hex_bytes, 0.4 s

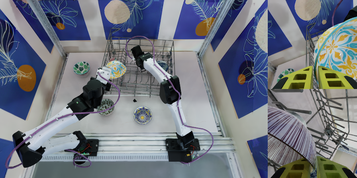R 102 822 715, 37 68 63, 42 -73 54, 6. L -160 612 463, 10 15 98, 93 33 -14, 4. Camera 960, -1 86 51, 100 1 0

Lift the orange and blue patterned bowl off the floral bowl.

7F67F57CF79A82F80FFFF805801802800800800FF7
